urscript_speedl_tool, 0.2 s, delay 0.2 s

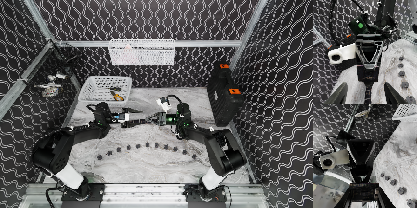R -41 650 425, -100 3 4, 4 87 49, 37. L -85 643 427, 100 0 1, 1 49 -87, 56. Camera 879, 0 78 63, 100 0 0

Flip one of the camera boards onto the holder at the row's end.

speedl(in_tool([-0.044, 0.023, -0.077, -0.36, -0.05, -0.13]), a=5) # right
rq_move(168) # right
speedl(in_tool([-0.035, -0.008, -0.057, 0.13, -0.43, -0.22]), a=5) # left
rq_move(97) # left
